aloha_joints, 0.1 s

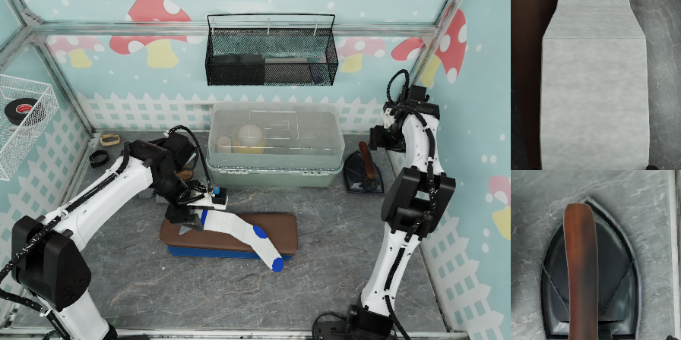R joints -21 128 126 -66 -6 -13, 493 -478 166, 39 -5 -92, -14 -99 0, 67. L joints -30 102 92 -74 24 71, 271 71 176, -13 -41 -90, -98 21 4, 55. Camera -114 -30 871, 61 -6 -79, -7 -100 2
[-0.523, 1.777, 1.609, -1.294, 0.423, 1.243, 0.58, -0.372, 2.233, 2.201, -1.146, -0.106, -0.221, 0.71]

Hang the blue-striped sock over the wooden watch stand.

[-0.523, 1.756, 1.615, -1.290, 0.416, 1.236, 0.15, -0.372, 2.233, 2.201, -1.146, -0.106, -0.221, 0.71]
